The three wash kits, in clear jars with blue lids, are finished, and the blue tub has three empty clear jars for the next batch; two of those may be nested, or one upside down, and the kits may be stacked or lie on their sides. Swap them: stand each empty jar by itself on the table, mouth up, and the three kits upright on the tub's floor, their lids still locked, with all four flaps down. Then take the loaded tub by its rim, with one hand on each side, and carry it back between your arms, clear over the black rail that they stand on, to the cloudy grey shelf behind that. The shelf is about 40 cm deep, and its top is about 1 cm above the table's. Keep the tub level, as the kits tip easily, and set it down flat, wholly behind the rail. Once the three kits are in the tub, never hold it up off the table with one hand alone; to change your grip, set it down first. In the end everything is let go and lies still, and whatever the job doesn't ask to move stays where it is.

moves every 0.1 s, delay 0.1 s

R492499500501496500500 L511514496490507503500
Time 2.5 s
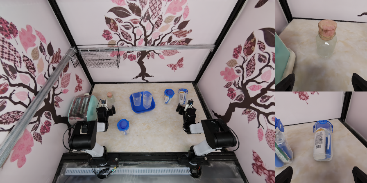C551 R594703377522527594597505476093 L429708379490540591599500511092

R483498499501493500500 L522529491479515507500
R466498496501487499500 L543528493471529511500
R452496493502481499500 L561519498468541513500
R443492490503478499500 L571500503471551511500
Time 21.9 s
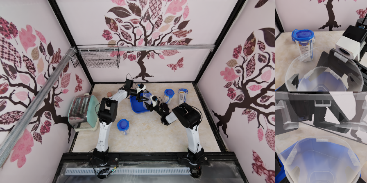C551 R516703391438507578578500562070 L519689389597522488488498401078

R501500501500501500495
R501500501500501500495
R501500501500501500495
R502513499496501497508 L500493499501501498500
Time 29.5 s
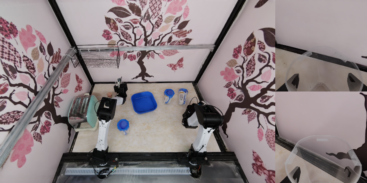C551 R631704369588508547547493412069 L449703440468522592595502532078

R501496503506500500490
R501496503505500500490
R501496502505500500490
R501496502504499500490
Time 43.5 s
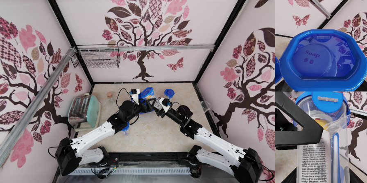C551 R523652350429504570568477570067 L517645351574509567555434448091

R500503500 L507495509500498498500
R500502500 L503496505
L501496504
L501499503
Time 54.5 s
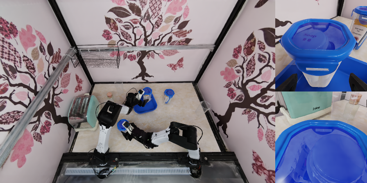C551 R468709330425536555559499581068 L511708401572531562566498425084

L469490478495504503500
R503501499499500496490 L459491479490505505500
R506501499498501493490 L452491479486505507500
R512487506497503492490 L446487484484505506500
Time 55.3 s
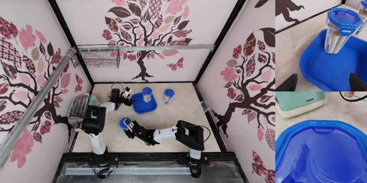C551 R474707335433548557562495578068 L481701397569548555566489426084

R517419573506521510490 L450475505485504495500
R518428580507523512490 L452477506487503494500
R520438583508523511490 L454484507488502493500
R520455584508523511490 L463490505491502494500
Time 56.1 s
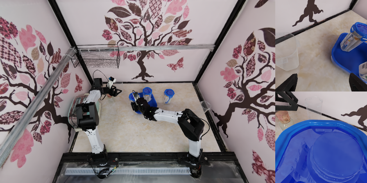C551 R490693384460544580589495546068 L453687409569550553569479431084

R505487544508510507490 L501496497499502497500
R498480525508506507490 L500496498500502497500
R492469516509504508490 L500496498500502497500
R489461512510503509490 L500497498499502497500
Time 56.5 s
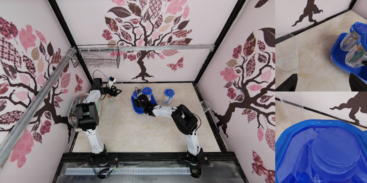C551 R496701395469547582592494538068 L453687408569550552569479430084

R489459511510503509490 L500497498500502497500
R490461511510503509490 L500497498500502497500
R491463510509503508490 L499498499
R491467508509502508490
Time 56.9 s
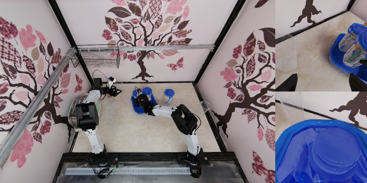C551 R495699396468545584592495538068 L454687408571549551567477429084

R493475505507501506490
R496486501504501504490
R498493500
R500496500
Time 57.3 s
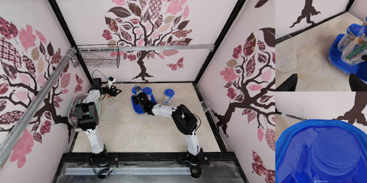C551 R493693398468537587593497536068 L453686408571548551566476429084

R500497500
R500498500
R500498500
R500498500
R500498500
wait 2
R499500501502499502490
R497500502504499503490
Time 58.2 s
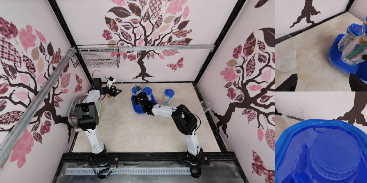C551 R493692398468537587594498535068 L453687408572548551566476429084

R498512501504499504490
R499528500503499502490
R503548497
R506564496496499496490
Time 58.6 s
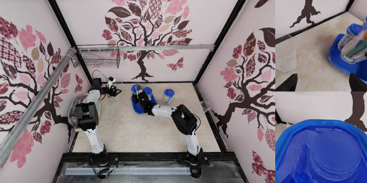C551 R492689399466528589594502535068 L453687408572548551566476429084

R508566494494499494490
R509558495494499493490
R507543495495499495490
R506534495496499496490
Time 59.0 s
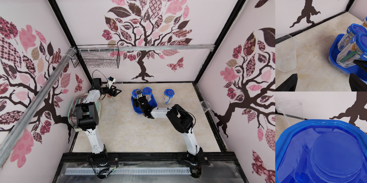C551 R493702398467533588594500535068 L453687408572548551566476429084

R505529495496499496490
R506529495496499496490
R506530495496499495490
R506530495496499495490
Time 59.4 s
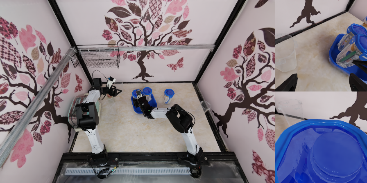C551 R493702398466532589594500535068 L453687408572548551566476429084

R506531494496499495490
R506531494495499495490
R505529495495499495490
R503519497497499496490
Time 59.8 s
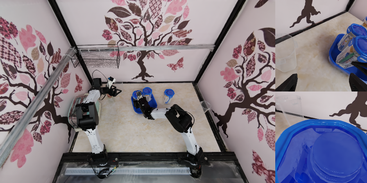C551 R494707397467534588594499535068 L453687408572548551566476429084

R501507499
R502507498
R502507499
R502507499
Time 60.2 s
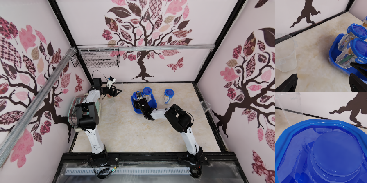C551 R494708397467534588593499536068 L453687408572548551566476429084

R502507499
R502507499
R502506499
R502507499
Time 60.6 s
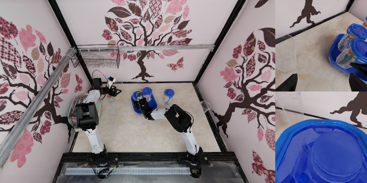C551 R494708397466534588593499536068 L453687408571548551566476429084

R502506499
R502506499
R502506499498500499518
R502506499498500499518
R502506499498500499516
R500504498
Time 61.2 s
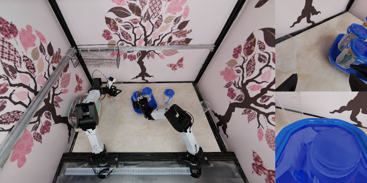C551 R495709397467535588593499536084 L453687408571548551566476429084

R499503498
R499502498
R500499495
R502496491500501500500
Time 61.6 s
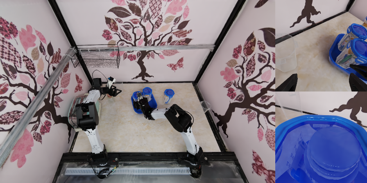C551 R495710397467536587593498536084 L453687408571548551566476429084

R507490481
R511481474502502502500
R512468468503502504500
R512460466505502504500
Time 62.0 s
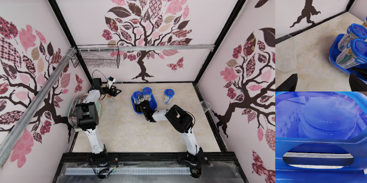C551 R499714391468541585593496536084 L453687408571548551566476429084

R523455470505503506500
R535455474505505506500
R554458481505506506500
R566461488505507506500
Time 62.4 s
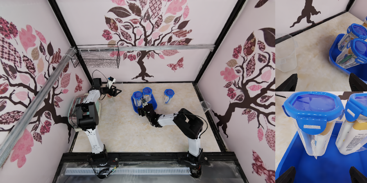C551 R507708379468542585593495537084 L453687408571548551566476429084

R578466496505507506500
R579469501505506506500
R576470504507504506500
R573472507508503505500
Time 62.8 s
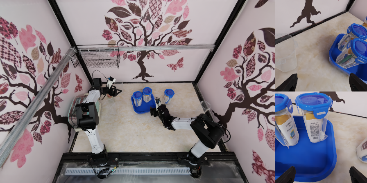C551 R535704376477542588596497526084 L453687408571548551566476429084

R570476513509504504500
R566479519509505503500
R549485520508505502500
R534489518506504501500
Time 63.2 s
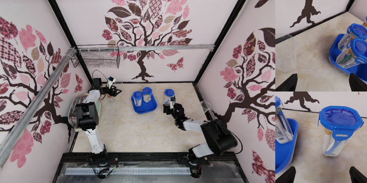C551 R563703380488541591599499514084 L453687408571548551566476429084

R513490511505501501500
R502490507505499500500
R498485506506499501500
R498484506506499501500
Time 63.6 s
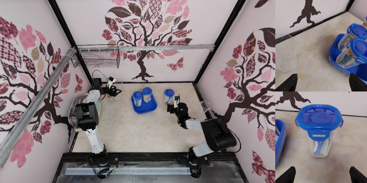C551 R569704382490541591599499511084 L453687408571548551566476429084

R498485506506499501500
R498485505506499500500
R499486505505500500500
R499489504504500500500
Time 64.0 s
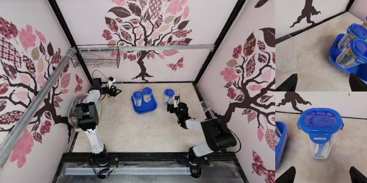C551 R568703382490539592599499512084 L453687408571548551566476429084

R500491503
R499492503
R500493502
R500495502
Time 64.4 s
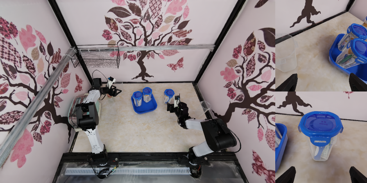C551 R568702383489537592599499512084 L453687408571548551566476429084

R500496501
R500497500
R500498500
hold
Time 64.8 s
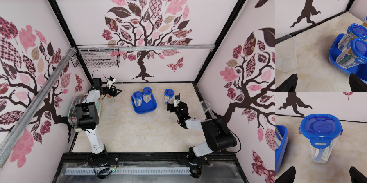C551 R568701383489536593599499512084 L453687408571548551566476429084

hold
hold
R499500504501500500508
R498499509501500501508
R497503518501500501505
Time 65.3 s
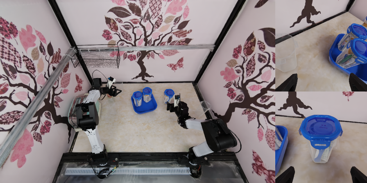C551 R568700384489535593599499512089 L453687408571548551566476429084

R495511525
R496520529
R496523530
R497521530
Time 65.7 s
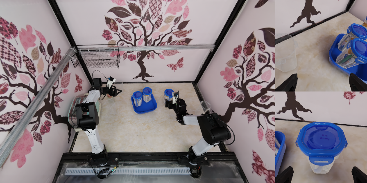C551 R567701392489534593599499512091 L453687408571548551566476429084

R497520529498500500500
R498518524
R498518520
R499517512
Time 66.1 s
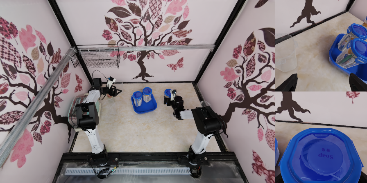C551 R566704402490534594599500511091 L453687408571548551566476429084

R500517507497500499500
R501515502497500499500
R501513501497501499500
R501514500497501499500
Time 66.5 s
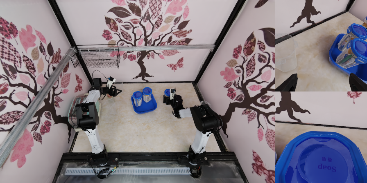C551 R565705404490533594599500511091 L453687408571548551566476429084

R501514500497500499500
R500514500497500499500
R500514500497500499500
R501512499
R500507499
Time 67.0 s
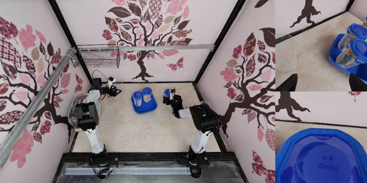C551 R565707404490535593599499511091 L453687408571548551566476429084

R500503499
hold
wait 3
R500501499500500500460 L500500500500500500460
R500501499499500500460 L500500500500500500460
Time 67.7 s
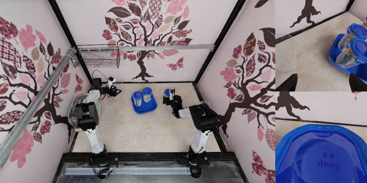C551 R565708404490536593599499511082 L453687408571548551566476429075

R500501499499500500460 L500500500500500500469
R501502499499500500460 L500500500500500500489
R501502499499500500460 L500500500500500500494
R501502499499500500460
